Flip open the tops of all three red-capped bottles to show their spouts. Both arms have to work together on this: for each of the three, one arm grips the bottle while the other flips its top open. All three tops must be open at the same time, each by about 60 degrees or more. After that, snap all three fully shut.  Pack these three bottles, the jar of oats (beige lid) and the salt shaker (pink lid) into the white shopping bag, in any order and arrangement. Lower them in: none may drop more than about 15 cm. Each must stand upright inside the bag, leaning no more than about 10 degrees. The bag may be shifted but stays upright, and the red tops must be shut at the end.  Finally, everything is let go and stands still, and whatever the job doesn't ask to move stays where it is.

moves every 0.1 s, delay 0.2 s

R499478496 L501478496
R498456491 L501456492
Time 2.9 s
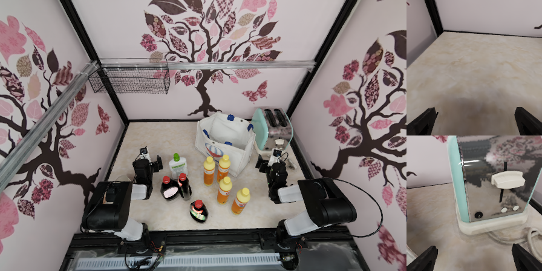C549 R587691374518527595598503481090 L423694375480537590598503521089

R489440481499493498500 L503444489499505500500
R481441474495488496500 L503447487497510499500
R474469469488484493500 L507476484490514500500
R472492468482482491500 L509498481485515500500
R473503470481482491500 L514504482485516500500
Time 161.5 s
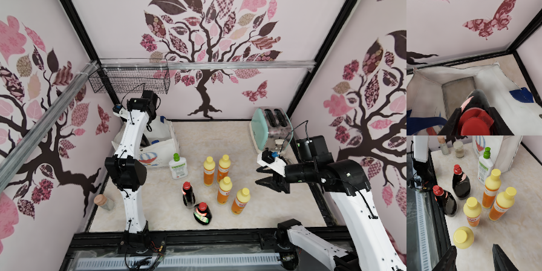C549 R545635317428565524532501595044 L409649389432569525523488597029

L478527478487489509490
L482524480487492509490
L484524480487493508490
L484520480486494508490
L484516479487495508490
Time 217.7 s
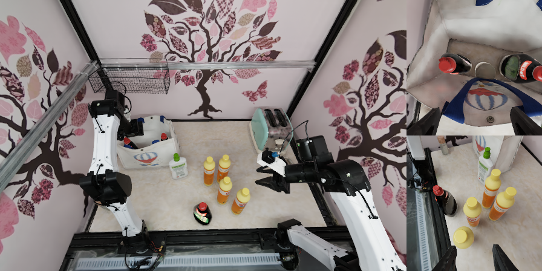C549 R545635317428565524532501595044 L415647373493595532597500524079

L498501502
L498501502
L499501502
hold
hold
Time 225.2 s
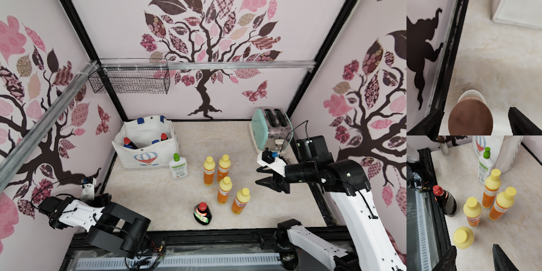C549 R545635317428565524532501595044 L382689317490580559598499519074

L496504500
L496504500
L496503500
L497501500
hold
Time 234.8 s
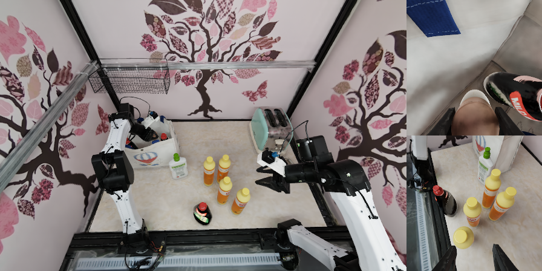C549 R545635317428565524532501595044 L430675398541583539573496432044

L499514506504501501490
L499511505503501501490
L500514502
L500513500
L500512500
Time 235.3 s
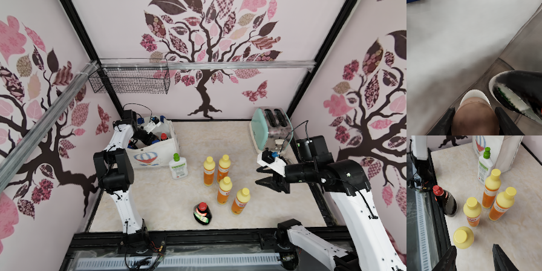C549 R545635317428565524532501595044 L430684400540582540573498432044

L500511500
L501511500
L501512500
L501512499
L501510498
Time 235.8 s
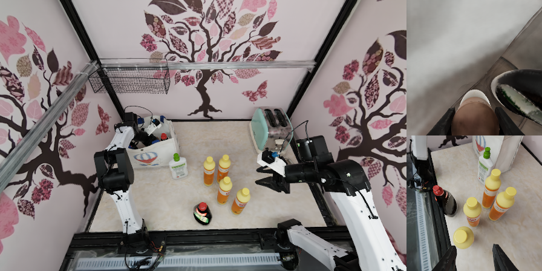C549 R545635317428565524532501595044 L430688400540582541573499432044

L501508498
L501507498
L501506498
L501506498
L501506498
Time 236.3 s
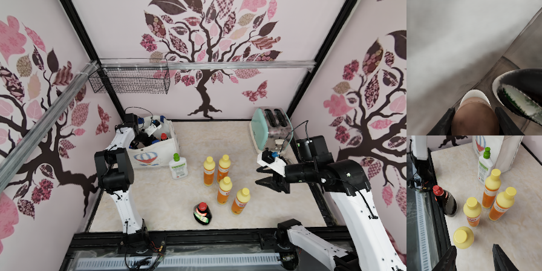C549 R545635317428565524532501595044 L430689400540582542573500431044

L501506498
L501506498
L500506498
L500505498
L500505498
L500505498
L500505498
L500505498
L500505498
L500505498
L500505498
L500504498
L500504498
L500504498
L500504498
L500504498499499500515
L500504498499499500515
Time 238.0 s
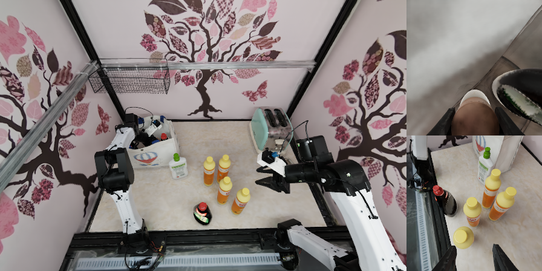C549 R545635317428565524532501595044 L430689400540581542572500431044

L500504498499499500513
L500496501
L499487504504500501500
L499486504504500501500
L499473504504500501500
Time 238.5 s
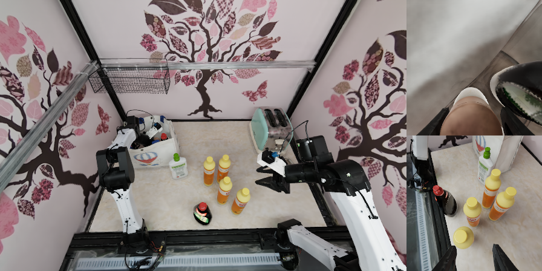C549 R545635317428565524532501595044 L430694399541583538572496431057

L499461504504500501500
L496445502505498501500
L493436498505496501500
L496430489504494501500
L501427484504492501500
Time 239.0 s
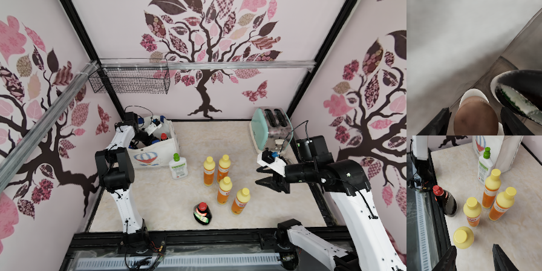C549 R545635317428565524532501595044 L430686400540582540572498431057

L510430478504490501500
L517434475503489501500
L527441472502489501500
L533447471502489501500
L527461474502490500500
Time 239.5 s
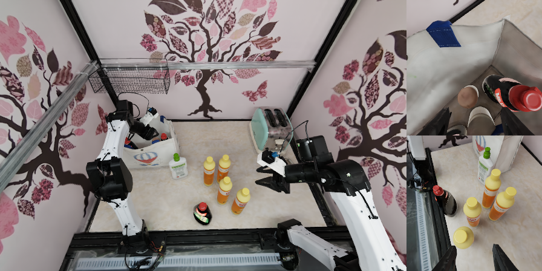C549 R545635317428565524532501595044 L433661395535580548578503438057

L517473480501491500500
L508486485500491500500
L504495490499492501500
L503497491499494501500
L505493493501496501500
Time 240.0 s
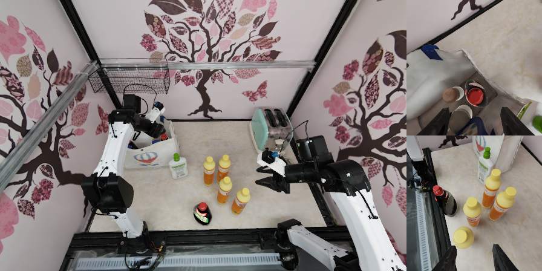C549 R545635317428565524532501595044 L445648386532579553583504444057

L504490493502496501500
L503490492502496501500
L503490493502497501500
L502491494502497501500
L500493495
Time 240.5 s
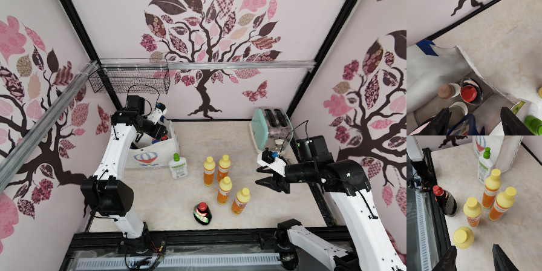C549 R545635317428565524532501595044 L447647384529580553585504447057

L499494497
L498495497
L498495498
L498495498
L498495498
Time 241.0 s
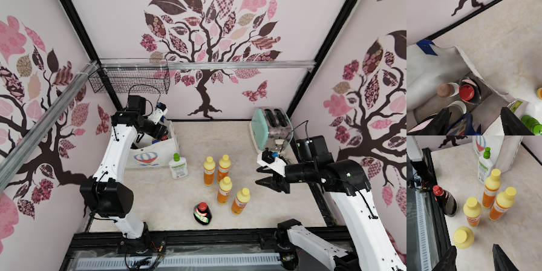C549 R545635317428565524532501595044 L448647383528580553585504448057

L499495498
L499496499
L500498501
hold
hold
L500500502
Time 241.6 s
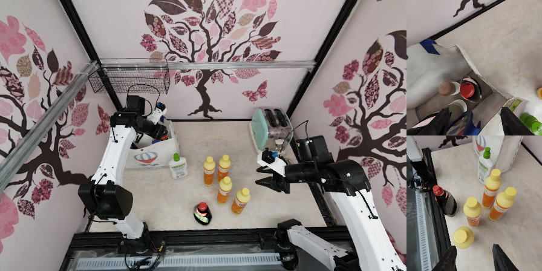C549 R545635317428565524532501595044 L448645382527579554586506449057

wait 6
L510499490
L520497478500499499500
L528494468500498499500
L520489474501497499500
L516487476502496500500
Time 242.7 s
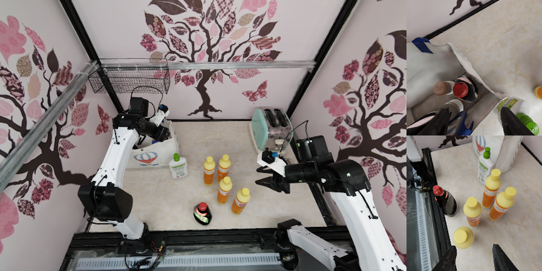C549 R545635317428565524532501595044 L452647379528580553585505448057

L517494475500494500500
L521499469499494500500
L517498476499495500500
L513496476500494500500
L513498474500494500500
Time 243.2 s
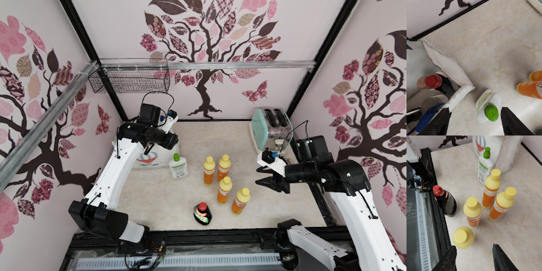C549 R545635317428565524532501595044 L463643367528579554585505448057

L518501467499494500500
L514499474500495500500
L511499475500494499500
L511502472500493500500
L515504466500493500500
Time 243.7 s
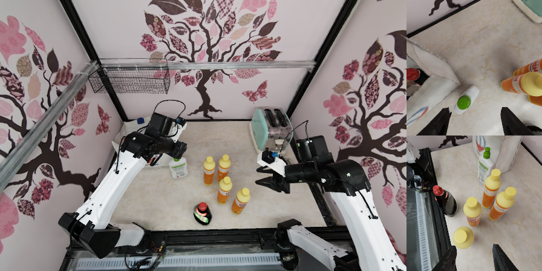C549 R545635317428565524532501595044 L472642356529578555586504449057

L511501474500495500500
L507501476500493500500
L507504475500492500500
L513508466500493501500
L507506474500494501500
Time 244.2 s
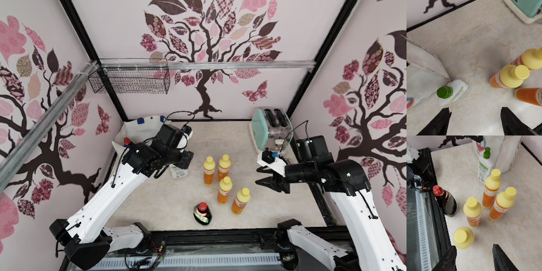C549 R545635317428565524532501595044 L480642344529577557587503451057

L504505476501492500500
L503506475501491500500
L509509466502493500500
L504506476501493500500
L500508478502492500500
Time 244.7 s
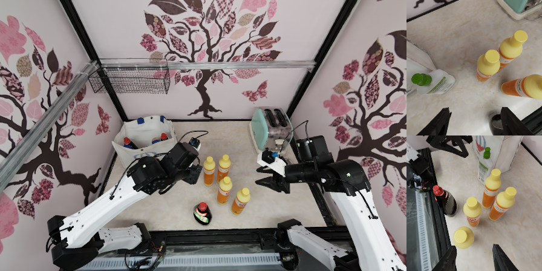C549 R545635317428565524532501595044 L488644331531576557587501451057

L500509477503491500500
L504512468504493500500
L501508478503493501500
L497510481504491500500
L496512480505490500500
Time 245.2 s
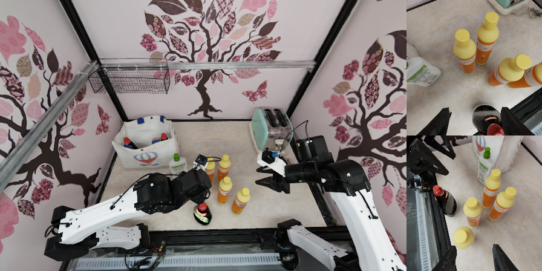C549 R545635317428565524532501595044 L495647316534575557587499450057

L498517473505492501500
L496513481505493501500
L492513489506491501500
L490515493506492502500
L490515493506493503500
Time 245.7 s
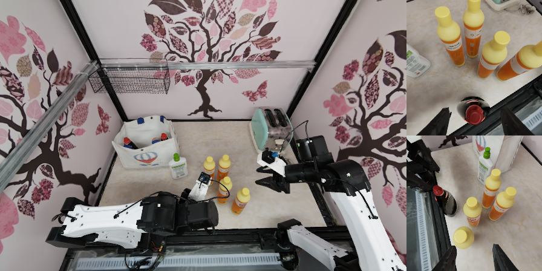C549 R545635317428565524532501595044 L498652304535572559588496453057

L490513495506494503500
L491510497506494503500
L490509499506495504500
L491508500506495504500
L491507501506496504500
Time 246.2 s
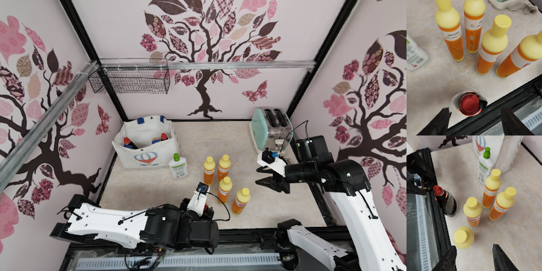C549 R545635317428565524532501595044 L498657299534571562590495456057

L491507501506496505500
L491507501506497505500
L491506503506497505500
L491504505506497505500
L491502507506498505500
